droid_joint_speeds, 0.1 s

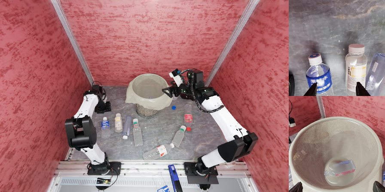R joints 18 89 94 -36 -29 -13, 397 -91 358, 57 68 -46, 75 -66 -4, 86. L joints 9 99 82 -64 7 -1, 350 334 138, 18 -10 -98, 13 -98 12, 48. Camera -117 63 882, 64 -1 -77, 0 -100 1

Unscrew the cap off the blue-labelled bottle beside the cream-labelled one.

[0.14, 0.05, 0.17, -0.06, 0.19, 0.08, 0.00, 0.06, 0.02, -0.19, 0.17, -0.13, -0.06, 0.47]
